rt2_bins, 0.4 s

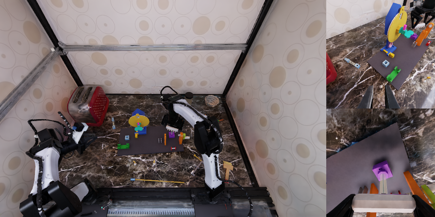R 356 -119 107, -1 0 -100, -36 -93 1, 80. L 242 302 208, 65 -61 -45, -68 -73 0, 18. Camera -127 -56 885, 64 -1 -77, -1 -100 0

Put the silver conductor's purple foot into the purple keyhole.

0 127 128 128 129 128 181 76 128 128 128 128 128 128 207
